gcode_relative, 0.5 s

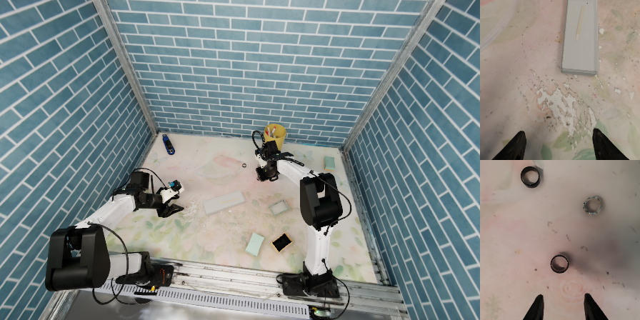R 446 -136 60, 35 19 -92, 48 -88 0, 36. L 260 227 89, 34 -61 -71, -86 -51 2, 60. Camera -122 -42 861, 64 2 -77, 5 -100 2

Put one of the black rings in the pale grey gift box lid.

T1 G91 G1 X10.1 Y3.7 Z-7.9 A1.4 B-3.1 C-4.8 S41.9
T2 G91 G1 X0.0 Y0.0 Z0.0 A0.0 B0.0 C0.0 S59.7
